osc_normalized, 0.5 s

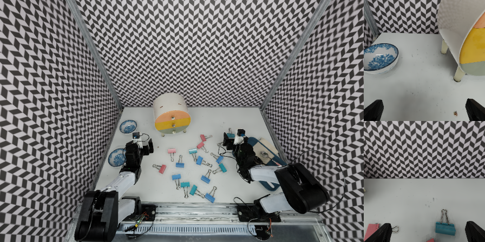R 381 -222 153, 99 5 -14, 5 -100 -1, 84. L 348 308 130, 94 4 -35, 4 -100 2, 93. Camera -103 64 880, 63 1 -78, 1 -100 -1

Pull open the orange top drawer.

[0.002, 0.332, 0.059, -0.018, 0.077, 0.053, -0.66, -0.111, 0.030, 0.069, -0.009, 0.211, 0.000, -0.99]
